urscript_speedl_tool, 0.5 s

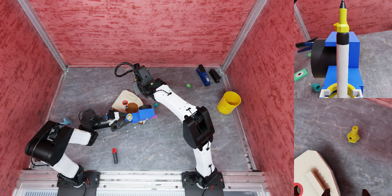R -45 748 544, -26 74 62, 92 -1 40, 29. L -99 765 350, 98 4 20, 19 22 -96, 36. Camera 924, -1 85 52, 100 1 0

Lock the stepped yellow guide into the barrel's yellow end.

speedl(in_tool([-0.004, 0.039, 0.117, 0.00, 0.00, 0.01]), a=5) # right
rq_move(176) # right
speedl(in_tool([0.000, 0.000, 0.000, 0.00, 0.00, 0.00]), a=5) # left
rq_move(255) # left
